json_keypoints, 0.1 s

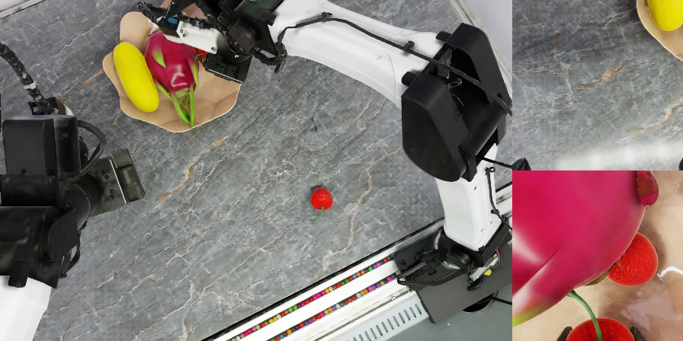R 465 -91 62, 30 21 -93, 74 -67 9, 35. L 334 158 161, 38 -6 -92, -16 -99 0, 93. Camera 145 4 747, 17 -9 -98, -45 -89 1
{"right": {"points": [429.0, -116.3, 173.4, 444.4, -72.9, 59.2, 485.3, -109.8, 64.1]}, "left": {"points": [288.1, 165.5, 271.9, 325.0, 102.4, 161.4, 343.3, 213.4, 161.4]}}

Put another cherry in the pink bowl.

{"right": {"points": [434.1, -109.6, 162.1, 464.1, -76.4, 50.4, 479.1, -89.5, 52.3]}, "left": {"points": [288.1, 165.4, 272.1, 325.0, 102.1, 161.5, 343.3, 213.8, 161.5]}}
